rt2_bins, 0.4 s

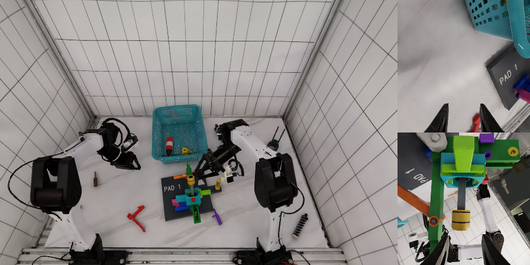R 259 -64 198, -42 77 -48, -86 -16 49, 40. L 347 220 92, 2 -48 -88, -31 -84 45, 35. Camera -123 -60 886, 65 0 -76, 0 -100 0

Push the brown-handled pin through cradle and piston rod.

0 128 128 128 128 128 128 145 134 163 120 151 145 155 158
